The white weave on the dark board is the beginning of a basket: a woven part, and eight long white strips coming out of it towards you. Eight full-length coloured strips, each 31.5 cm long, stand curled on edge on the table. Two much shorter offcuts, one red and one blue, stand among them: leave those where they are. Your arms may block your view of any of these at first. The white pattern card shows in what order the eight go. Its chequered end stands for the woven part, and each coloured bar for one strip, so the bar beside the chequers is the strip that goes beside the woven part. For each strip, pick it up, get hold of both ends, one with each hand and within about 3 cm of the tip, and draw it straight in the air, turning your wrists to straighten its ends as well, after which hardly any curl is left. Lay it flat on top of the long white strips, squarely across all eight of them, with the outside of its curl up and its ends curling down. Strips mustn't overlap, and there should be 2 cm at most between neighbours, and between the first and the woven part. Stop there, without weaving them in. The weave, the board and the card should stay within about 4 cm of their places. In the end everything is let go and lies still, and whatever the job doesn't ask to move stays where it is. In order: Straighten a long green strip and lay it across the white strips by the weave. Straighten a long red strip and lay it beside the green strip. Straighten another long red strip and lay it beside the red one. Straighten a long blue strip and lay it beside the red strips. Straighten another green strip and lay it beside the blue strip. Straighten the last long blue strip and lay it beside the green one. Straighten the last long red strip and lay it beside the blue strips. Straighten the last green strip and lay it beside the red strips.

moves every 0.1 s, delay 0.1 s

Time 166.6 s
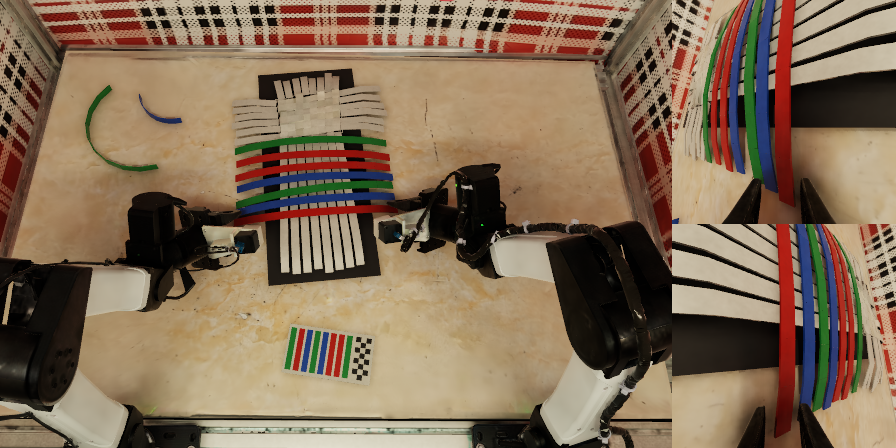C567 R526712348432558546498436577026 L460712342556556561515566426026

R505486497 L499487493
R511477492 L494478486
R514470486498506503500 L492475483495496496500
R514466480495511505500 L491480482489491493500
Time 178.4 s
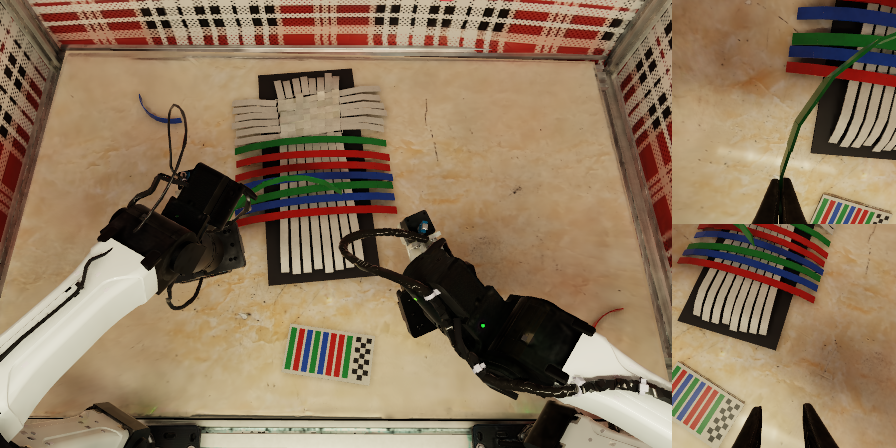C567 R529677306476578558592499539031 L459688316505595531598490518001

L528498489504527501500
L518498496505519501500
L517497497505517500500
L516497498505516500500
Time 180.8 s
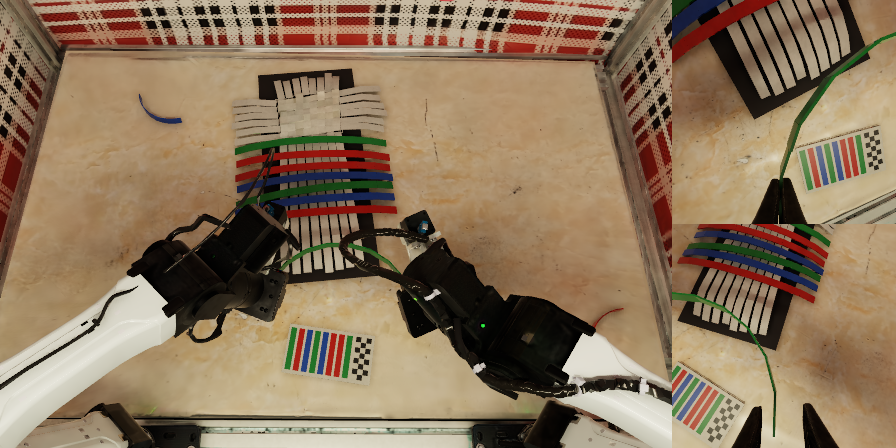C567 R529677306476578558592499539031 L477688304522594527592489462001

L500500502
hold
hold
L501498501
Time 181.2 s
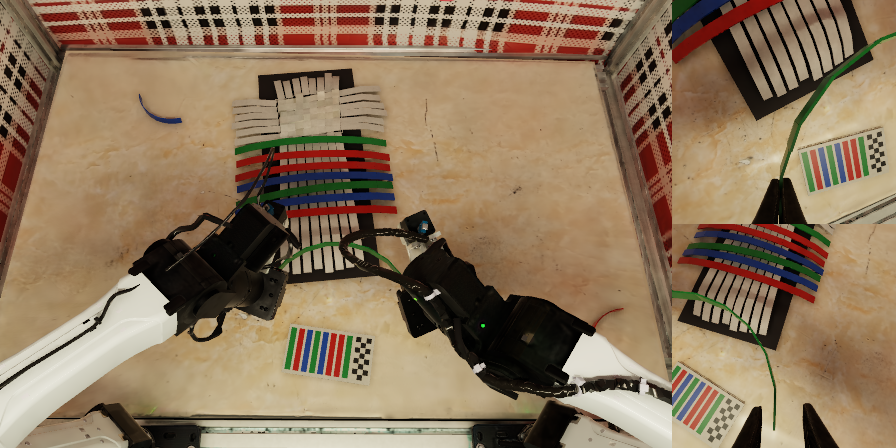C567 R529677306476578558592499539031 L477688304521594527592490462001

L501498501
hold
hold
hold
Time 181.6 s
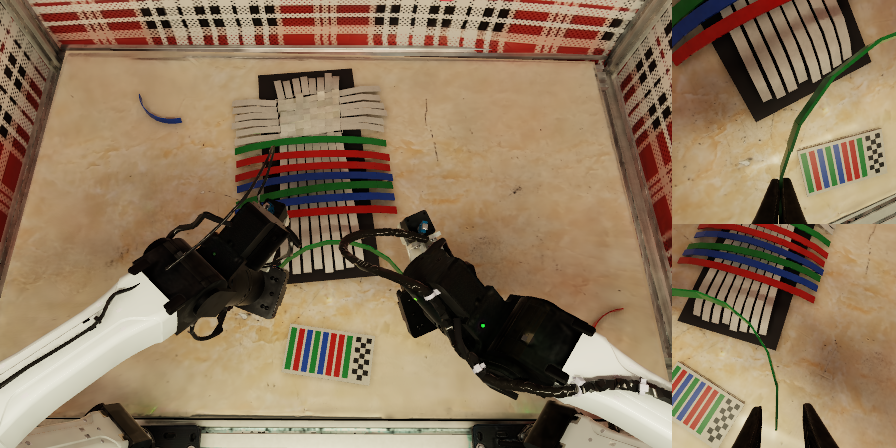C567 R529677306476578558592499539031 L477688305522594527592490462001

hold
R500508499
R499516498500501499500
R499521497
R498521498500502499500
R498515501501504500500
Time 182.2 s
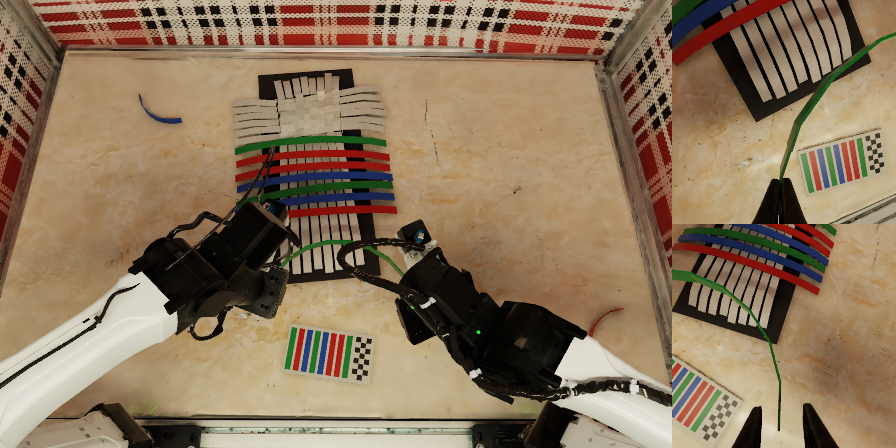C567 R529683304476579556591498541031 L477688305522594527592490462001

R498511503501504500500
R499507504502504500483
R500505504501504500483
R500503504501503500490
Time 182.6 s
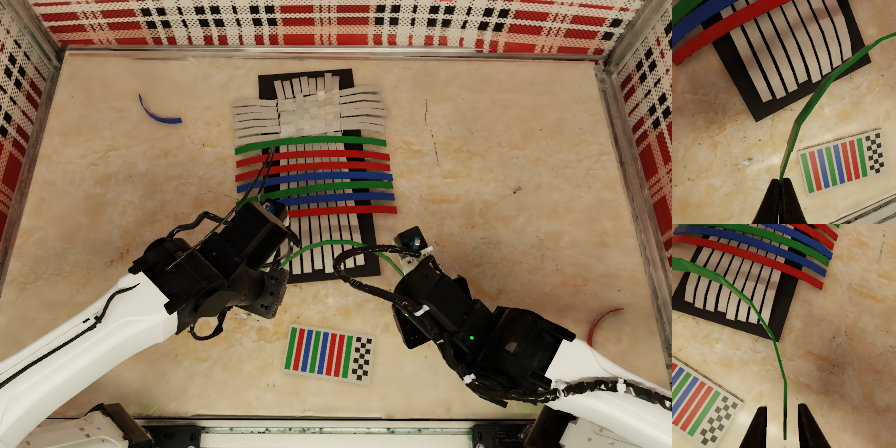C567 R528685304477579557592499540015 L477688305522594527592490462001

R501503504
R501503503
R501503503
R502503503501502499486
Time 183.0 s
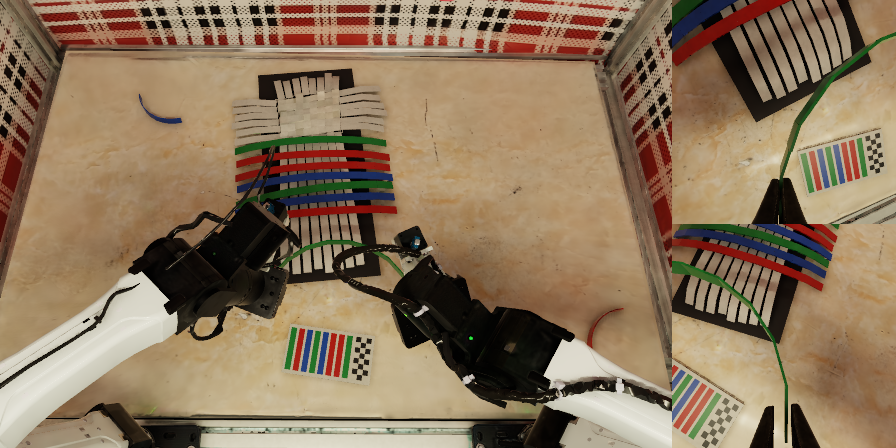C567 R528685304477579557592499539014 L477688305522594527592490462001

R501502502501502499486
hold
hold
hold
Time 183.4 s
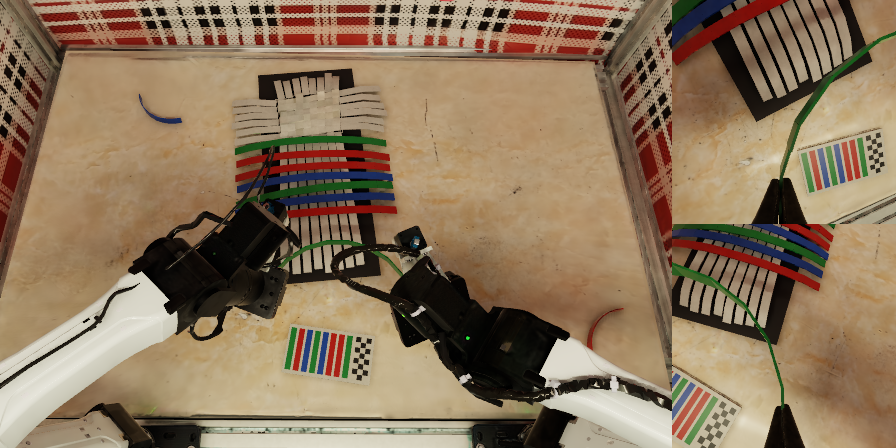C567 R528686304478578558593498538001 L477688305522594527592490462001

hold
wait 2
R506502501500492499500 L494502500501507501500
R512504501500484499500 L489504500502515502500
R515506500499476499500 L485506499503522503500
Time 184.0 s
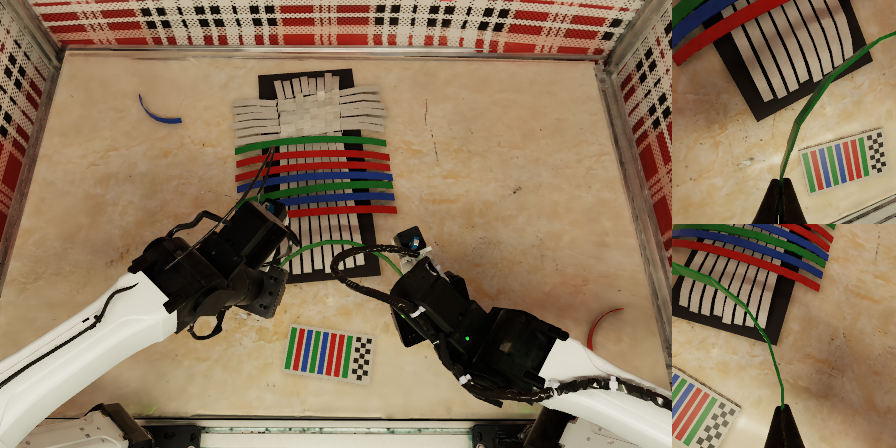C567 R529686305476578558591498541001 L476688305523594526590490459001

R515507498499472498500 L484507497504527504500
R511508497498469496500 L483508495504528506500
R509510495498468495500 L483509495504529507500
R508511494498467495500 L485510494504529507500
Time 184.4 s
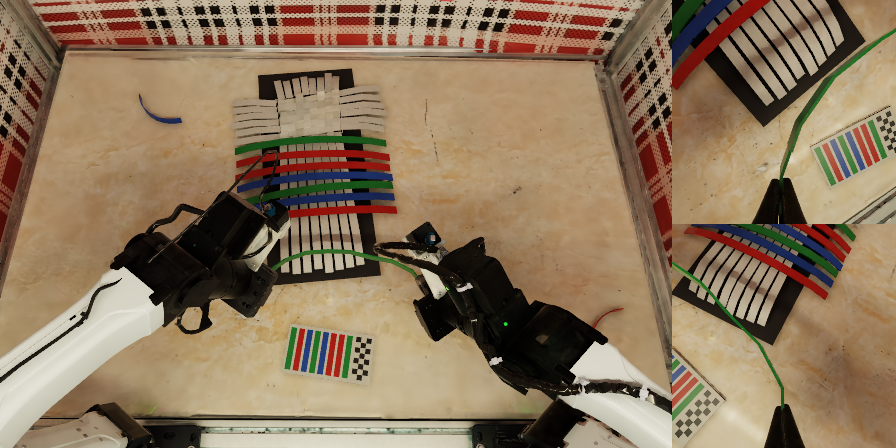C567 R533686307462578551580499560001 L473689306528593524578493437001

R508512492499467496500 L485510494504529507500
R506512491499467496500 L487509494504529506500
R505513490499467496500 L488510493503529506500
R505513490498467496500 L489510493503529506500
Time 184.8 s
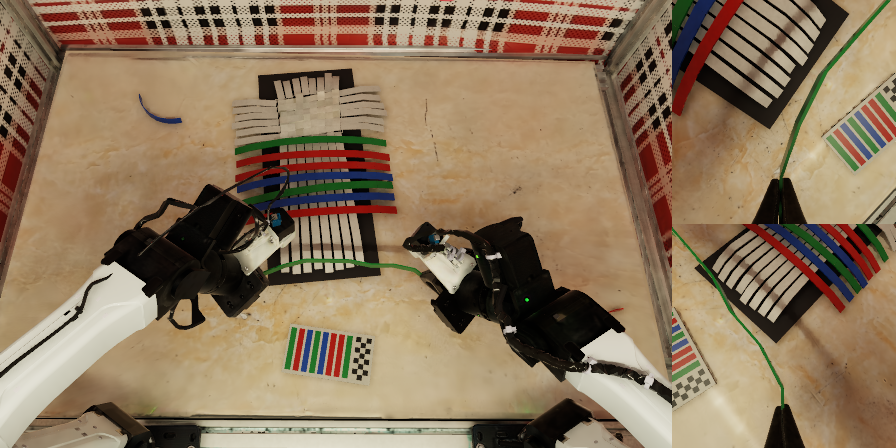C567 R534688308450577540560498580001 L471689307530593521558499419001

R506512490498467496500 L491510493502530505500
R508513490498468494500 L489512493501530506500
R511514489498468494500 L487513492499530507500
R513514489498469493500 L485512491499529509500
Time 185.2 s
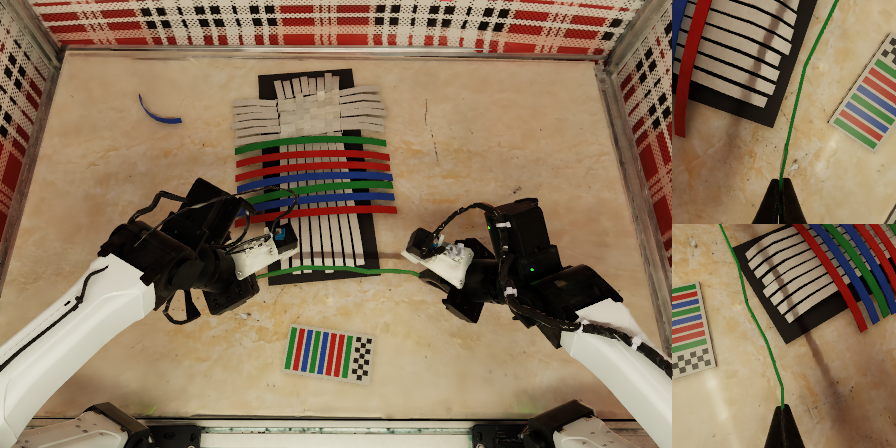C567 R535690309441577524534497594001 L470692307533593515534503406001

R515514489498469493500 L483510491498529509500
R515513489498470492500 L481510490498529511500
R517514488497470491500 L478511488497529512500
R523517487497480489500 L472514485495520515500
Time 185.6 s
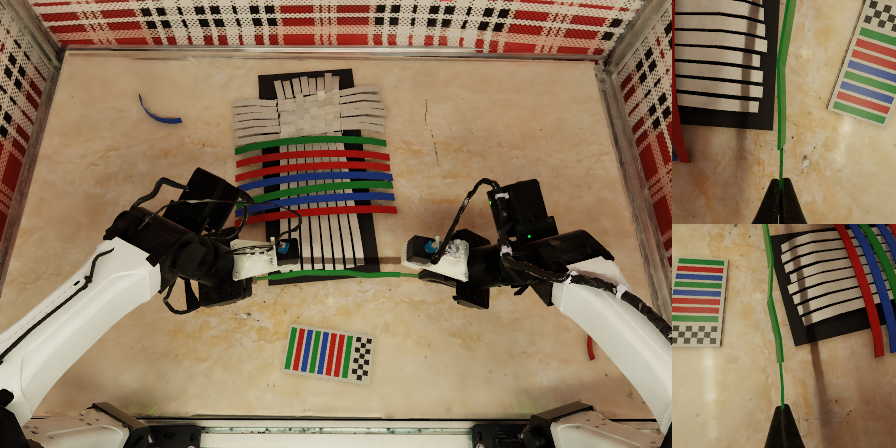C567 R535693310438578508506495600001 L469693308533594508507506400001

R528519487496489488500 L465515482494511517500
R534522487496502486500 L456517480493498521500
R539527490495512483500 L446521478493489525500
R539527490495514483500 L445521478493488526500
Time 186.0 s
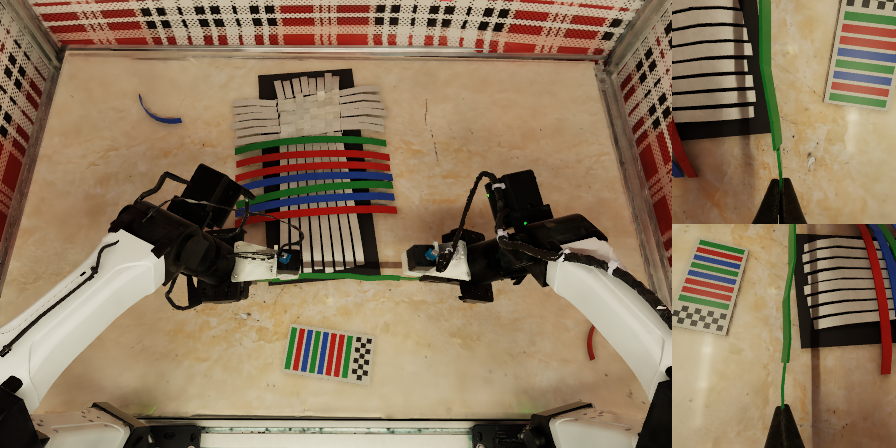C567 R535694309437577504496492600001 L469694308533594506498507400001

R539524492494514482500 L445520478493488526500
R532521506500511484500 L449518489499490523500
R525521518505509486500 L452519501505490521500
R518520528511507489500 L457519513512491518500
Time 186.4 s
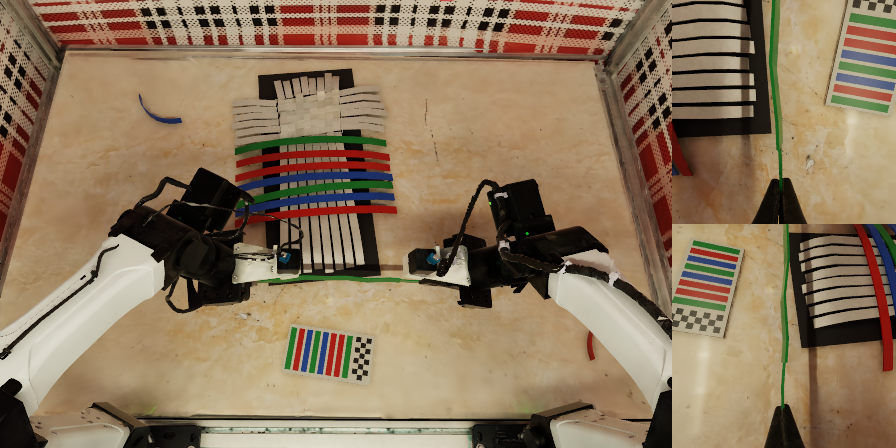C567 R535695310436576509500488599001 L469695309534594510502509400001

R511519535515505492500 L462519521516491515500
R504517537517503495500 L468517526519491512500
R499514538518502497500 L475514530521492509500
R494510538520500500500 L483510533522494505500
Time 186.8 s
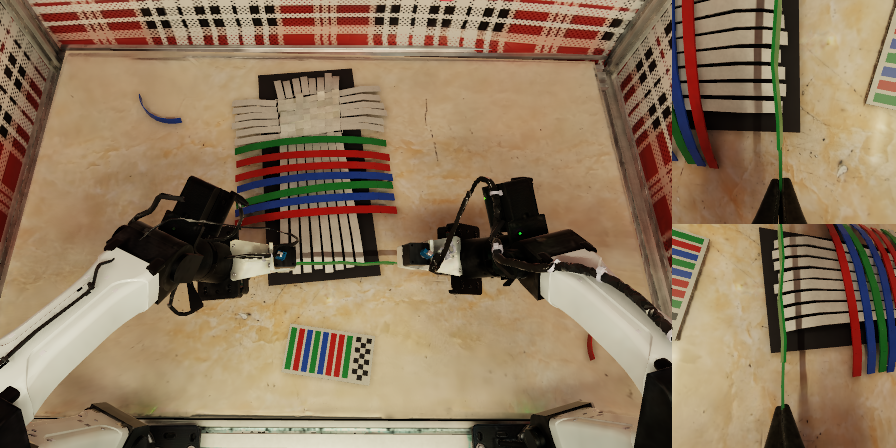C567 R533698320435573521500473596001 L467698316532591527507526404001

R489506537521497502500 L491506535524496502500
R489508536521497502500 L490509533524496502500
R491509534521497502500 L491509530523496502500
R493508529519498502500 L491509527521497502500
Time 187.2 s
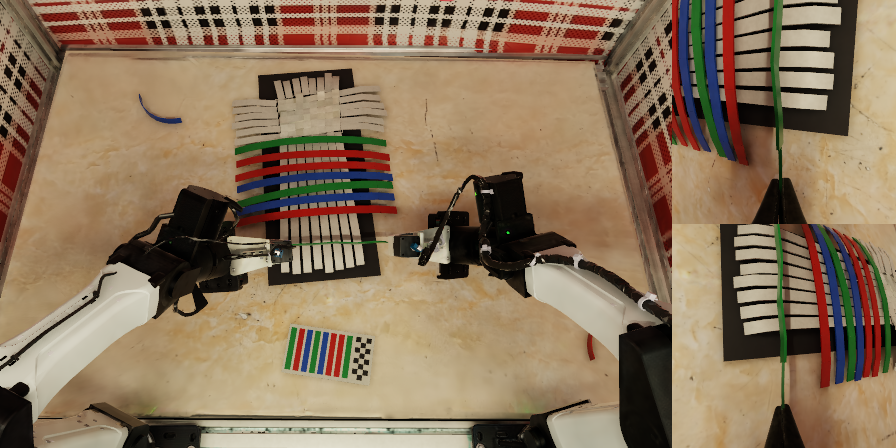C567 R530703330434568533500457590001 L465702324530584545510544411001

R495504522516498501500 L494505522516497502500
R497503519514499501500 L495505519514498501500
R497503516512498501500 L495505516513498501500
R497506513510498501500 L495508512511498501500
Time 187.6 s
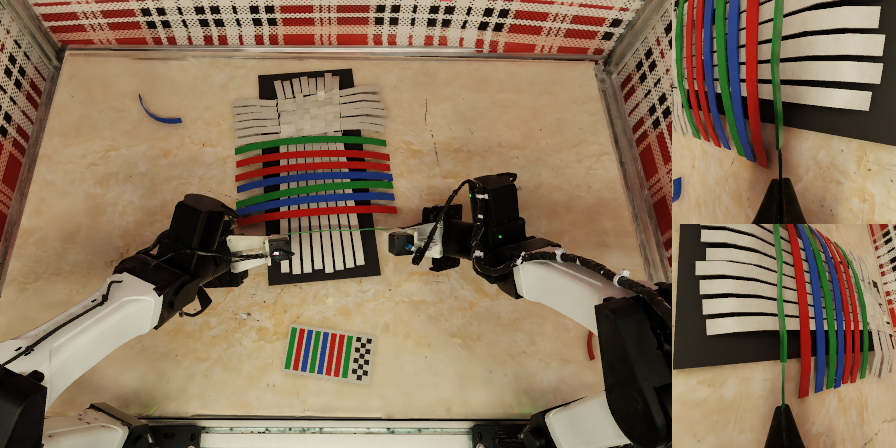C567 R529704336433562541501445583001 L463704330528578556512555418001

R497506510508498500500 L495507510510498501500
R498504509508498500500 L496506509509498501500
R498504509508498500500 L496506508509498501500
R498505508507498500500 L495506508508499501500
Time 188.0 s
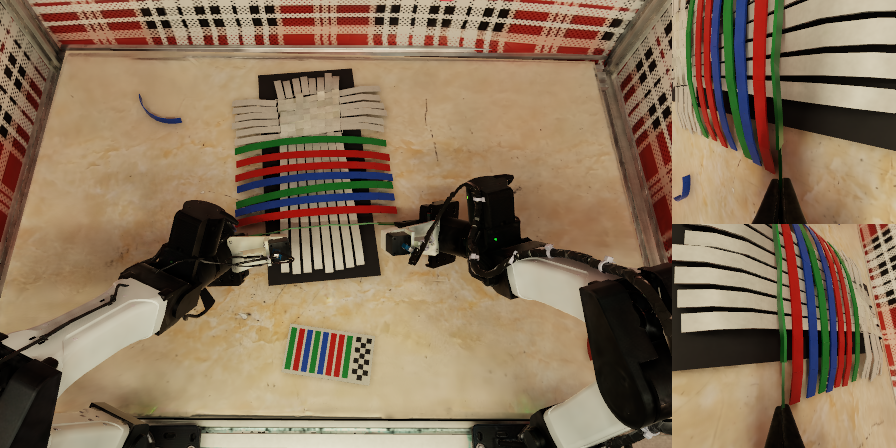C567 R528706339433559545501439579001 L463706332527574562513561422001

R498505505506497500500 L496506506507499501500
R498503503504498500500 L496503504505499500500
R499501501503498500500 L497502502504499500500
R499501499502498500500 L497501500503500501500
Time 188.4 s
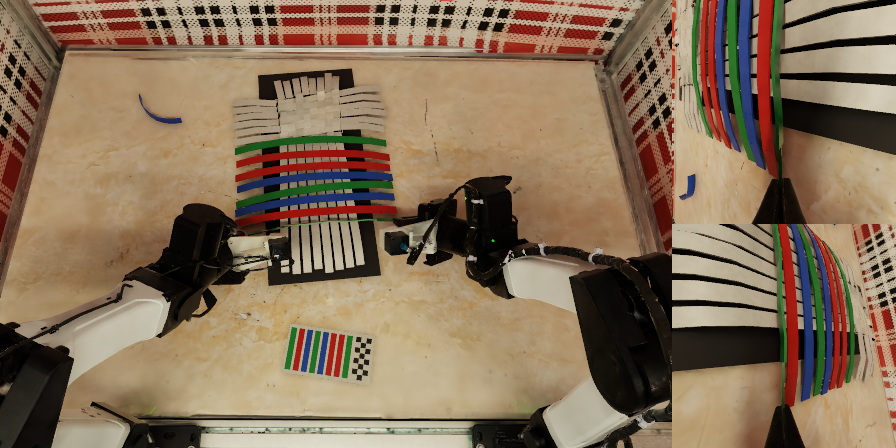C567 R528707341433556548501436577001 L463707334527571565514564425001

R499503498 L497503499
R499504497 L497504498
R499503497 L497504498
R500503497 L498503498
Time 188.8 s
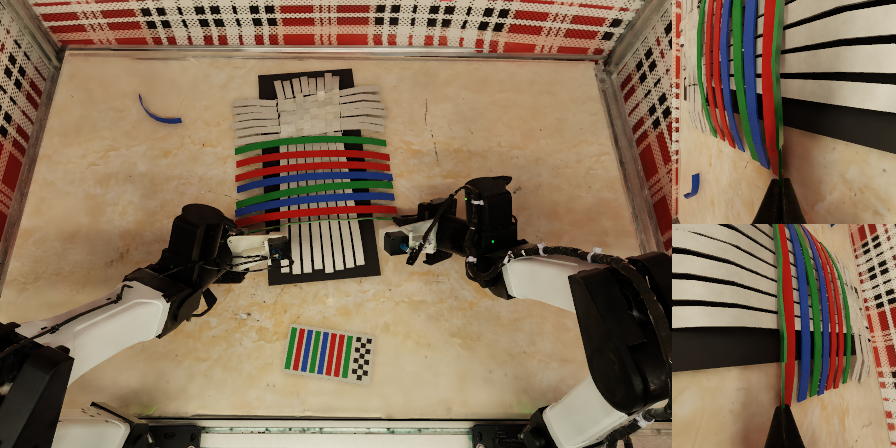C567 R528707341432556548500435576001 L462707334527570566513565425001

R501502499 L498502499
R501501499 L499501499
hold
hold
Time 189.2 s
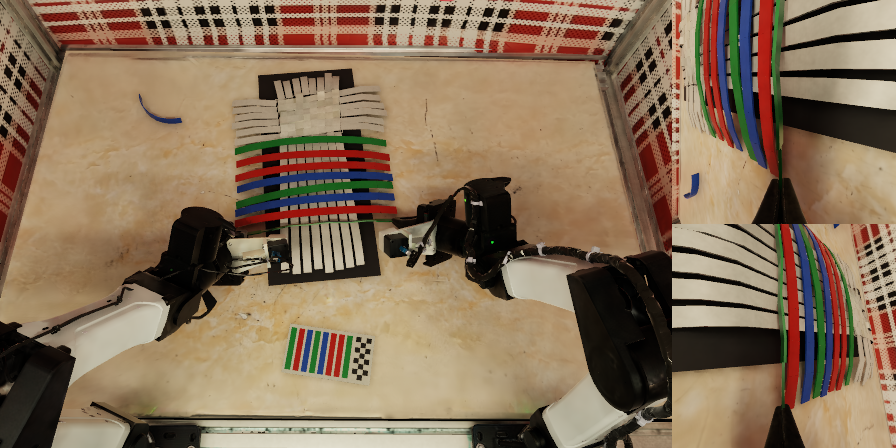C567 R528708341432556547499435576001 L462708334527570566513566426001

hold
R500503503 L499504503
R500507506 L499507506
R499508506 L499508505
R498504507 L499505505
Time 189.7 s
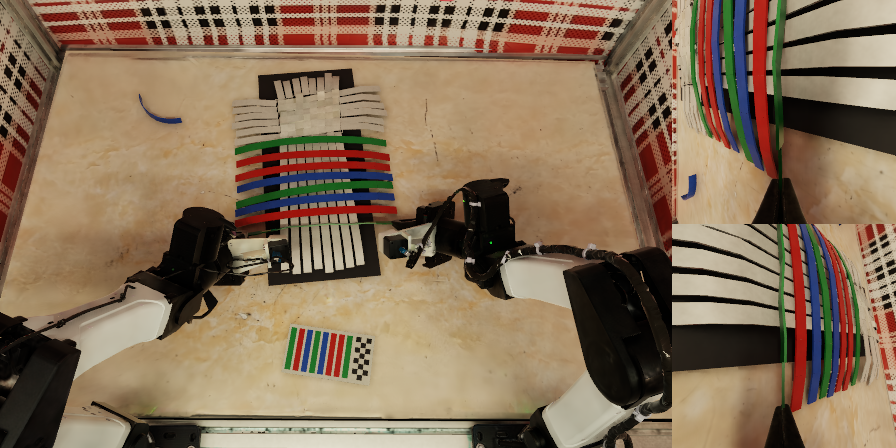C567 R528710341432557547499436577001 L462709335527570566513566426001

R498501506 L499504503
R499501504 L500504501
R499501503 L500504499
R499502502 L500504498
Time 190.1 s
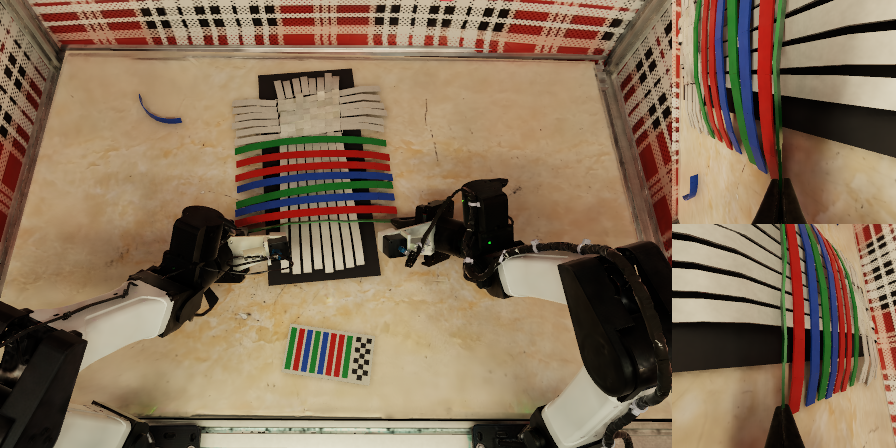C567 R527710342432556548499435576001 L462709336527569568513567427001

R499501502499499500526 L500504498498500500526
R499501502499499500526 L500504498498500500526
R499500502499500500518 L500503498499500500518
R499495503 L501501499
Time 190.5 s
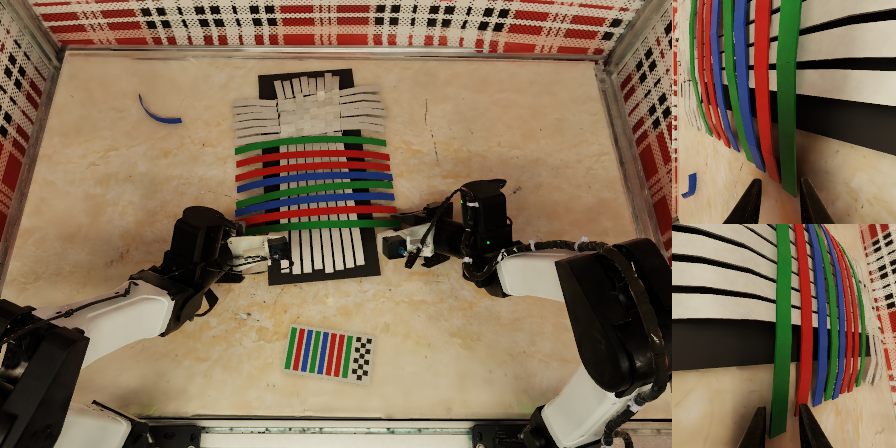C567 R528712341432558546498436577026 L461711336525570567513566426026

R499494504
R499495503 L502499500
R504489497 L498492494
R509483492 L495485489
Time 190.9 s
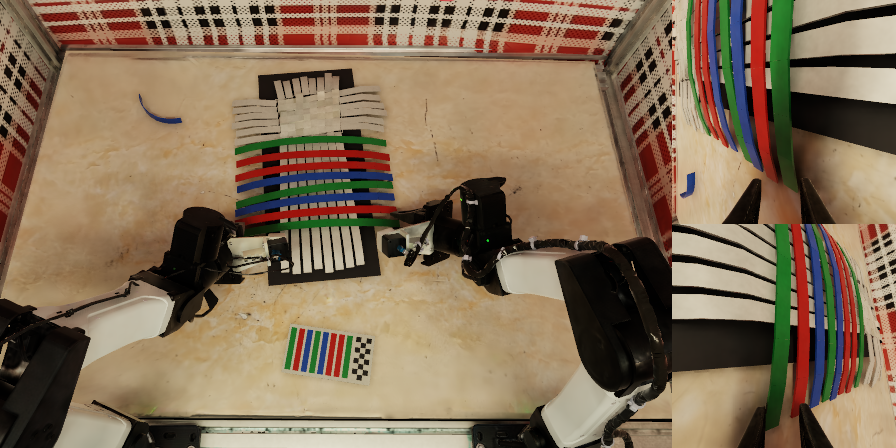C567 R527711342432557546498436577026 L461711335525570567513566426026

R518472486497503501511 L487475482496498498510
R524466480493505501511 L482466479493495497510
R529468478486508501516 L476467477487491495516
R533476477480510501510 L473470477482489494511
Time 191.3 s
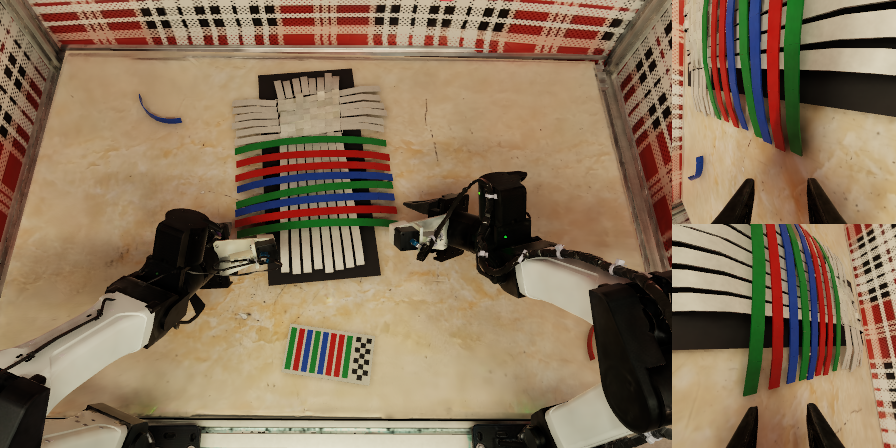C567 R534699341435557550503436577041 L455702330522571566517564425041

R536482480476511502515 L469474479479488494516
R537482483475512502510 L466478477477488494510
R535483483476511503516 L468481475477489493516
R531484481477510503511 L472481475478490493511
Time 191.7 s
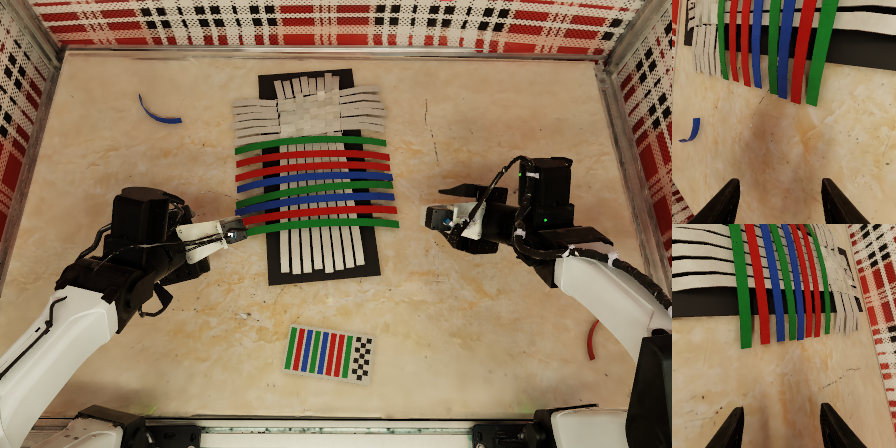C567 R548692340442566548515451586060 L443693328516581556532550419061

R518491481482506503506 L486487479484494494506
R506496482487503503500 L498492483490498495500
R498499484492500503500 L505498487494501496500
R496498489496500503500 L505497492497501496500
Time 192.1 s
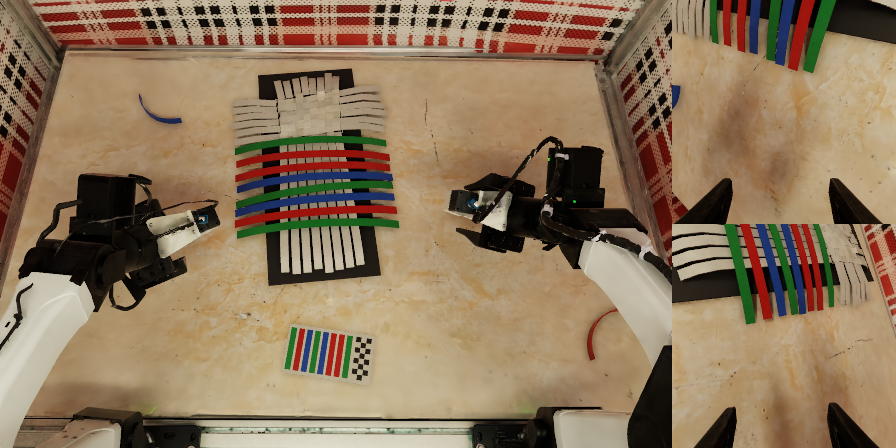C567 R553691337445572542521463591066 L438691323514587546538538416066

R496495493498499503500 L505494497499501496500
R496494495 L506493498500501497500
R497494496 L504492500
R497496498 L503492502
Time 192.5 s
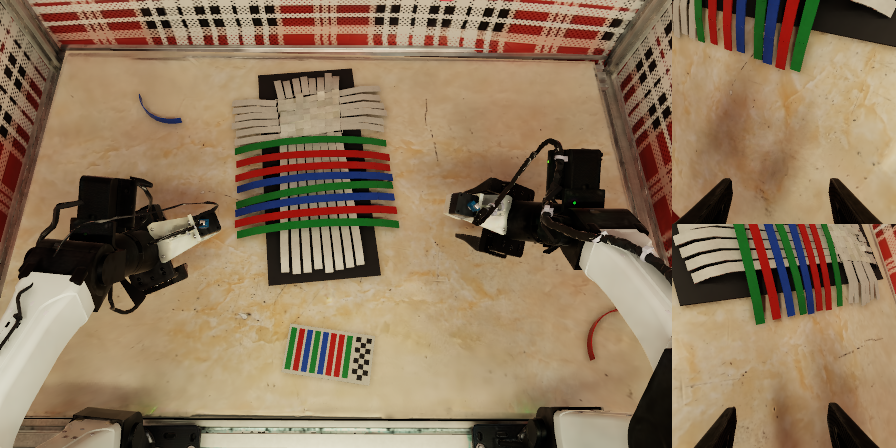C567 R552690335443572540521465591066 L438691322516588544538535415066

R498497500 L501493503
L501496502
hold
hold
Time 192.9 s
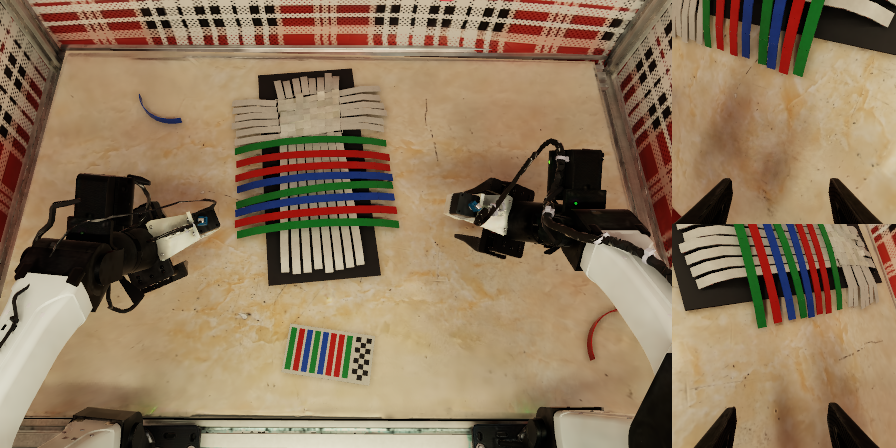C567 R552689335443571540521466591066 L439690322517588545539536415066

hold
hold
hold
hold
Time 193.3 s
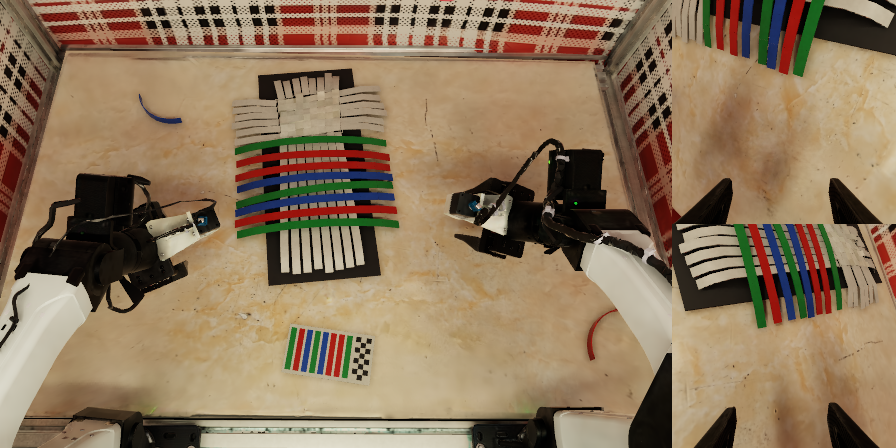C567 R552689335443571540521465591066 L439690322517587545539536415066

hold
hold
hold
hold
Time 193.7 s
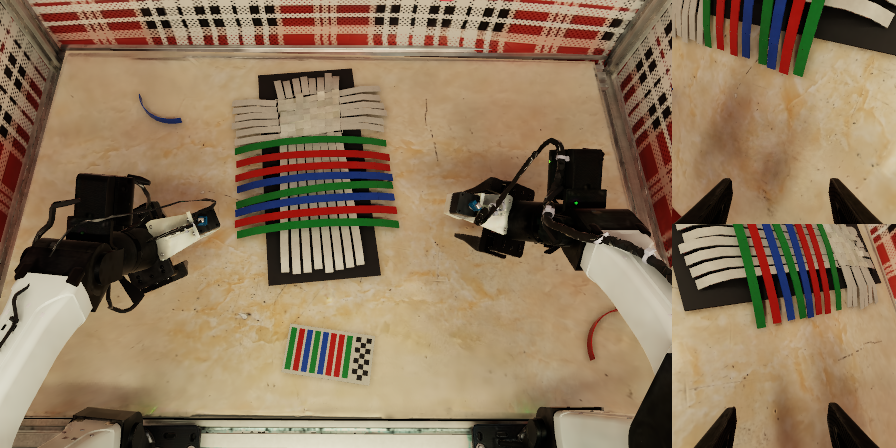C567 R552689335443571540521465591066 L439690322517587545539536415066

hold
hold
hold
hold
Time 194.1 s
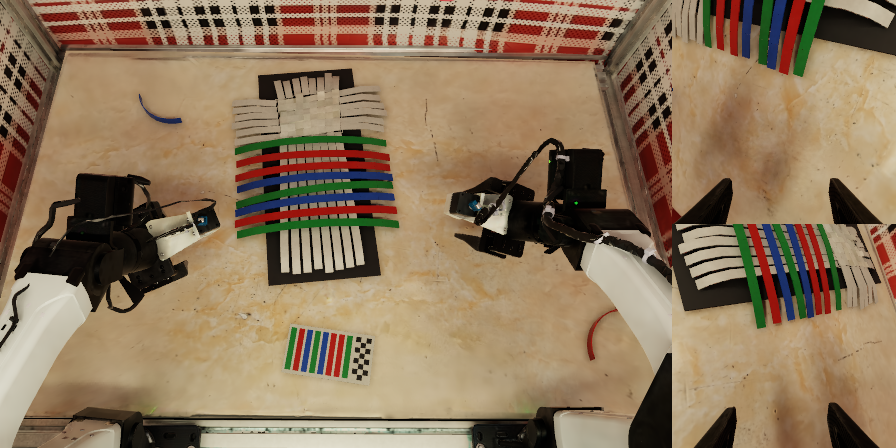C567 R552689335443571540521465591066 L439690322517587545539536415066

done
